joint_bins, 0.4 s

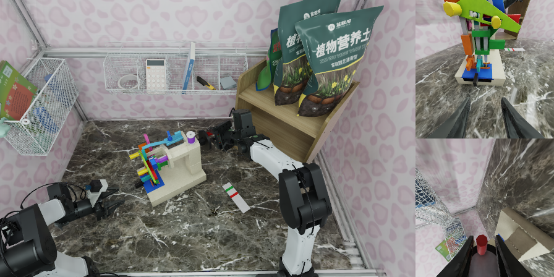R joints 18 108 80 -6 -26 84, 487 -69 180, 58 64 -50, -46 -25 -86, 37. L joints 29 85 32 -23 71 76, 272 270 93, 52 -80 -31, -84 -54 0, 49. Camera -122 -55 879, 64 0 -77, -1 -100 -1

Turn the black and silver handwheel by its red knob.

128 128 128 129 128 128 24 128 128 128 128 128 128 134
